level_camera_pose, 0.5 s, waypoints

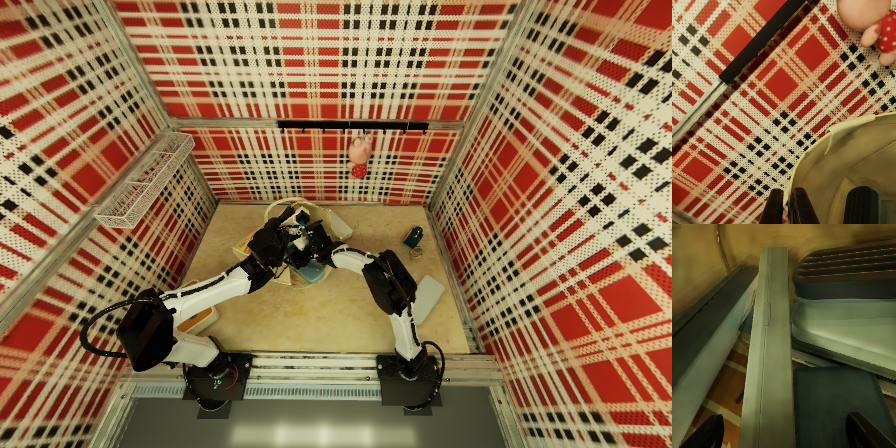R -168 785 490, -79 57 23, 43 23 87, 68. L -147 557 519, 15 -7 99, 71 71 -6, 5. Camera 895, 1 77 64, 100 -1 0
R458696373421557523543523587068 L463639380515493599571571494005

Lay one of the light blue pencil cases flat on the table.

R458696371422558521541524588000 L465641379517495598570571491000
